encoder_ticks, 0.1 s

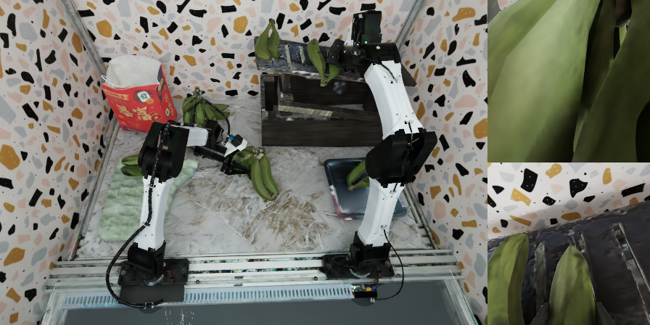R joints 3 117 131 -48 0 24, 563 -269 343, 83 5 -56, -17 -93 -33, 35. L joints -19 136 88 -38 74 78, 350 11 51, -30 -92 -27, -95 27 12, 61. Camera -179 46 851, 56 -2 -83, -3 -100 0
2084,3382,3541,1502,2049,2321,35,1828,3592,3047,1620,2891,2936,61

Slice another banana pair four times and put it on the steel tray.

2011,3356,3490,1572,2032,2293,28,1828,3592,3047,1620,2891,2936,54
